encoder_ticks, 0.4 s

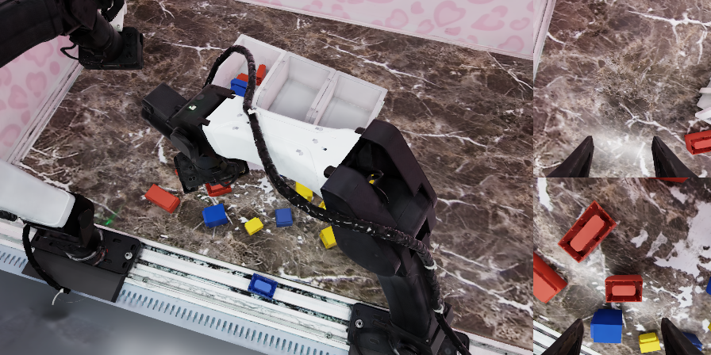R joints 69 121 99 -59 7 32, 177 101 82, 14 10 -98, 58 -81 0, 70. L joints 2 83 65 -49 -6 -13, 336 333 151, 38 11 -92, 29 -96 0, 52. Camera -93 -75 714, 42 11 -90, 27 -96 1
2833,3427,3177,1375,2122,2416,70,2071,2992,2788,1494,1985,1896,52

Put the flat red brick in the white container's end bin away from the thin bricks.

2828,3448,3120,1454,2123,2413,69,2071,2992,2788,1494,1984,1896,51
